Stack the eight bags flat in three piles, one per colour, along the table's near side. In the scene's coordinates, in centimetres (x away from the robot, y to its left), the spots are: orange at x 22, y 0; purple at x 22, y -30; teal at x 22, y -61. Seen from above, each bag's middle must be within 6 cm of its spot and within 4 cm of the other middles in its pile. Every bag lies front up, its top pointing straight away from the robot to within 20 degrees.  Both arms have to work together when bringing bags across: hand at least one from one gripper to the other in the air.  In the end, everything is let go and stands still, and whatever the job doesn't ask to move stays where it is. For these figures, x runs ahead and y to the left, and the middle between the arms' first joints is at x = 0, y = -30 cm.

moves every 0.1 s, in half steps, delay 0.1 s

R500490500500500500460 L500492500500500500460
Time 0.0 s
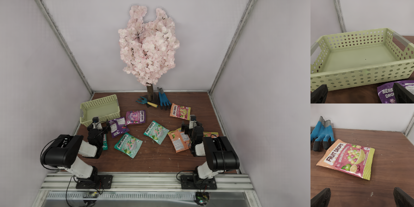C550 R562699375502531595600495500092 L399694374473518595596509526094

R499478497498500499460 L500482500498500499460
R499464497496500500473 L501472503496500499472
R497448501496500500493 L504462506494502498492
R496452500489498500500 L506468511486502497495
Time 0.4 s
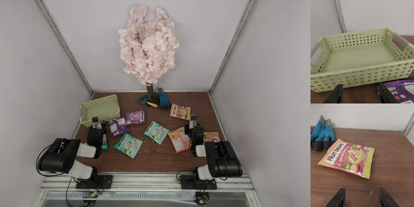C550 R562696374502532595600495500048 L399692373473519594596510526049

R493468495478498500500 L510478513478504495500
R490482487470496499500 L511492511468506494500
R488486482464496498500 L515502506462506493500
R484488476460496499500 L516508498458508492500
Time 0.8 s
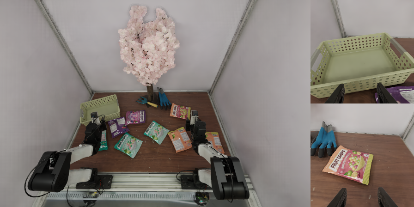C550 R561687375501536593600495501047 L400685376474525593597510524047

R483486472458494498500 L518508492456508491500
R484482464455494499500 L519504484454508490500
R486480455455494499500 L520498478452508490500
R484470448454494501500 L520490467452510490500
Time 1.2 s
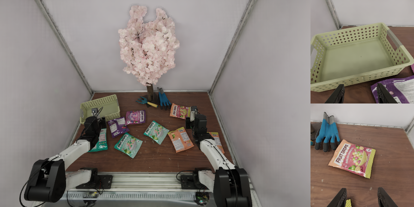C550 R560681373500551586600495504047 L403684376479543588598511518047

R484464444454494501500 L522486457452512491500
R483456439454494503500 L524478447454514492500
R483454435452494502500 L526470440454514492500
R483456431449494503500 L529460432454516492500
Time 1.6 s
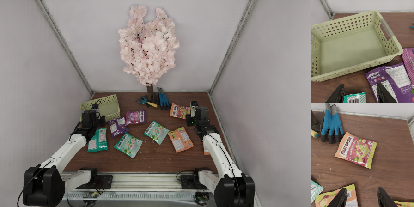C550 R558671368498565576600495506047 L406680372486561578599510510047

R482462428445494504500 L531452428454518492500
R479464425441494502500 L535446424453520494500
R478464420441494502500 L538446421451522493500
R479468423444494501500 L543448420447522494500
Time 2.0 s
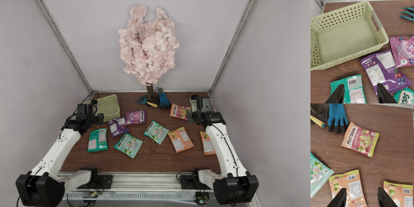C550 R556660363496579561599497510047 L410668366494574567600507501047

R484474422444496499500 L543452420442522494500
R487484430451496498500 L542460422444518495500
R489490435458498498500 L538466422446516495500
R496500447470500499500 L529478428454510497500
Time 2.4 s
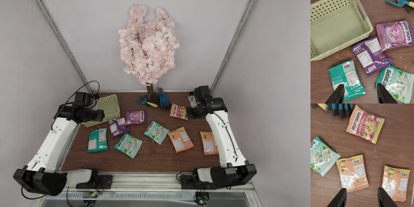C550 R553653357496590543599498514047 L417657360502586551599503490047

R497502460478500500500 L521482437460506499500
R499504471487500501500 L511492451470502499500
R497500481493500501500 L504498463481500499500
R496498488 L499502471487500499500
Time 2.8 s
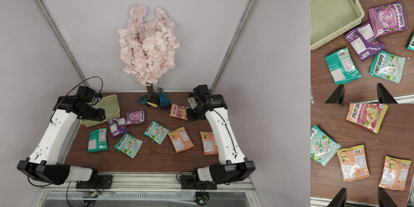C550 R553654352497594534599498514047 L420654354505593536599501485047

R496496490 L500498478492500499500
R497496492 L500496485
R496496494 L501494487
R496498499 L501494492
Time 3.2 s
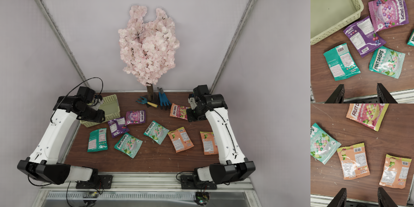C550 R553653351496594533599499514047 L420655352505594532599500485047

L501494496
hold
hold
hold
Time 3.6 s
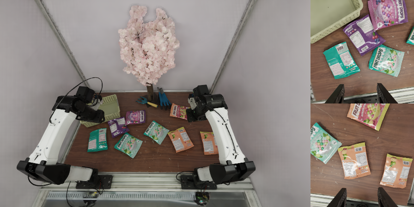C550 R553653351496595532599500514047 L420654351505595532599500485047

hold
hold
L491488507501490498510
L485476511501482496510
L462492508497460492506
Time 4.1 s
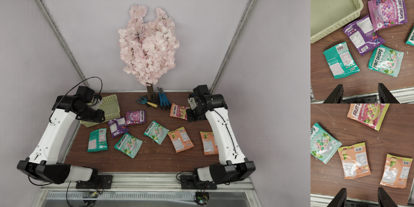C550 R553653351496595532599500514047 L420653351505595532599499486053

L439518501489440489500
L418556489482418486500
L412584482476408484500
L406600475476402484500
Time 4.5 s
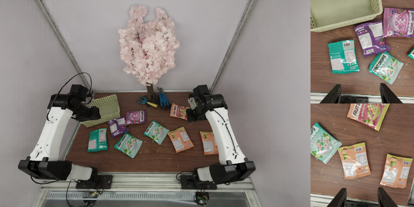C550 R553653351496595532599500514047 L411655352501596529598494517056

L403594478483398484500
L402588482486396488500
L403584485487396488500
L409578489489396489500
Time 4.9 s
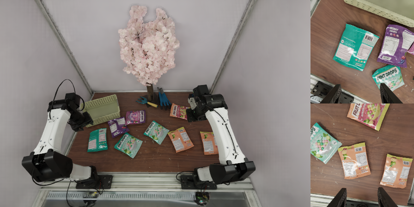C550 R553653351496595532599500514047 L395670347497599515575493566056

L413578491487396488500
L421574492489396489500
L426572490489394489500
L441574487489402489500
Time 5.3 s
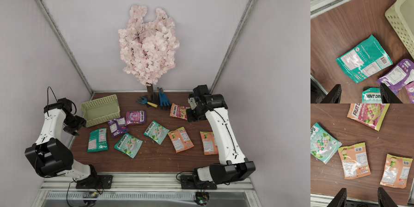C550 R553653351496595532599500514047 L381681346497600506531495595056

L448576484489408489500
L467578485492430493500
L477576487493448495500
L491554490496470499500
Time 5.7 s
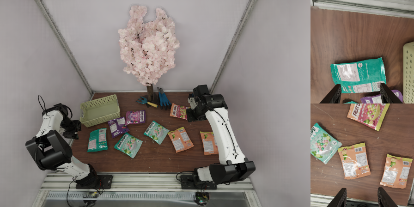C550 R553653351496594533599500514047 L373692345500600501488499599056

L494530493498482499500
L495516491498490499500
L498512488496494499500
L500512485494496498500
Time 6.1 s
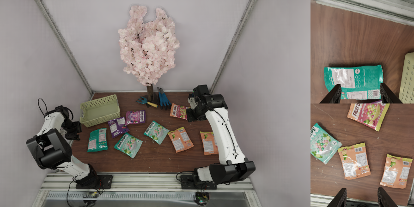C550 R553653351496594533599500514047 L372696346500600502480498598056

L500512483494498498500
L502510484494498498500
L501508487
L500502494
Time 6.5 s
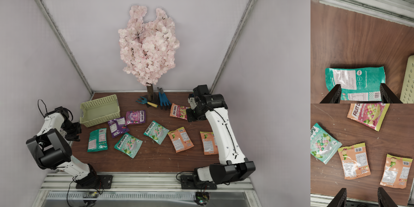C550 R553653351496594533599500514047 L372697345501600501478499598056

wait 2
L502506494
L501510492
L502514490497498501500
L499514493
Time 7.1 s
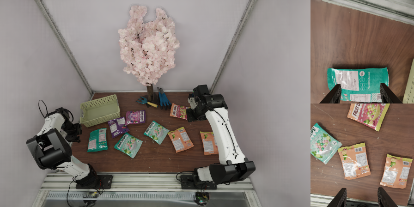C550 R553653351496594533599500514047 L373699343502600499478501598056

L498512495
L496512494
L495510496505498504500
L494506498504498506500
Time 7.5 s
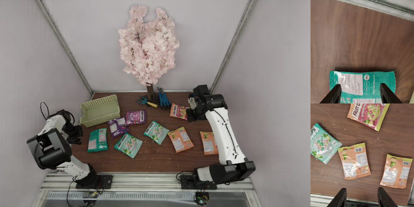C550 R553653351496594533599500514047 L374702341503600497477504597056

L494504500506498507500
L494502500506498507500
L493502501506498507500
L492502503506500507500
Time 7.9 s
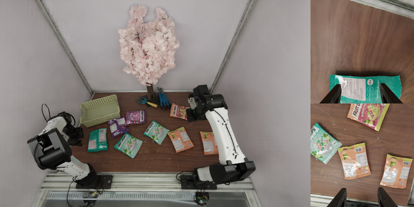C550 R553653351496594533599500514047 L374705340504600497477504597056

L491504507508500507500
L493506506506500507500
L493508508506500507500
L493508508506500507500
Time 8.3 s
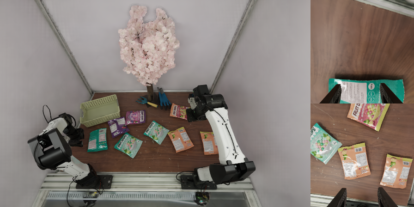C550 R553653351496594533599500514047 L374708339503600497476504597056

L493510508506500507500
L493510508504500506500
L493512508504500506500
L493512508
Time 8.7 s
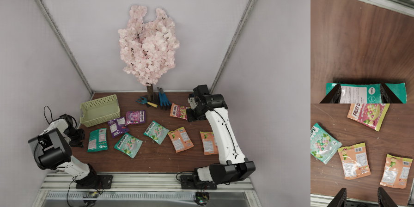C550 R553653351496594533599500514047 L374710339503600498476502597056

L495516507
L495518507
L495520507
L496520505
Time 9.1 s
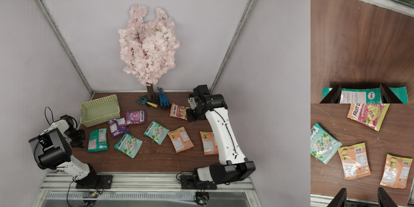C550 R553653351496594533599500514047 L374712340502600499476501597056

L495518507
L495518507
L495514507
L496514505
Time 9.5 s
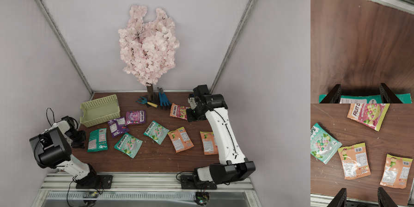C550 R553653351496594533599500514047 L374715339502600499476501597056

L495514507
L496518505
L496520505
L496518505
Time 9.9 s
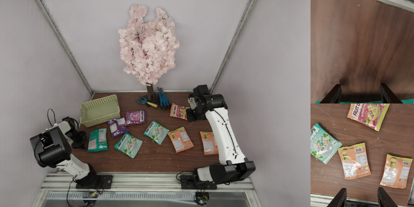C550 R553653351496594533599500514047 L374717340502600499476501597056

L500500500500500500500
hold
L500498500
L500496500
L500494500
L500494500
L505492504
L507488509501500503500
L517490511
L525490512
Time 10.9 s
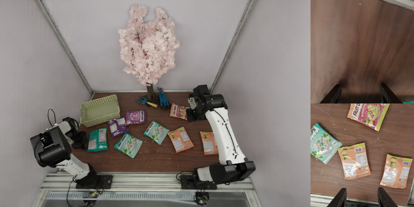C550 R553653351496594533599500514047 L374718340502600499475501597056

L530492512
L525494508
L523494503501492503500
L524494499501486503500
